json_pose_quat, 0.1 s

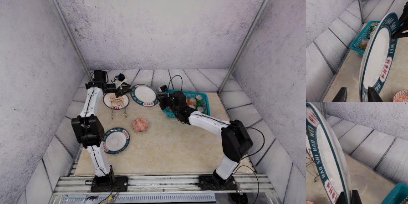R 443 19 276, 76 62 -20, 64 -76 6, 6. L 483 207 317, 38 -86 -34, -92 -32 -23, 26. Camera -139 55 875, 67 0 -75, -1 -100 -1
{"right": {"position": [0.443, 0.019, 0.276], "rotation": [0.194, -0.721, -0.284, -0.602], "gripper": 0.006}, "left": {"position": [0.483, 0.207, 0.317], "rotation": [0.251, 0.627, -0.528, 0.515], "gripper": 0.026}}

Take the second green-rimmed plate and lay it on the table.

{"right": {"position": [0.435, 0.003, 0.274], "rotation": [0.189, -0.731, -0.268, -0.599], "gripper": 0.000}, "left": {"position": [0.473, 0.242, 0.316], "rotation": [0.235, 0.640, -0.531, 0.503], "gripper": 0.044}}
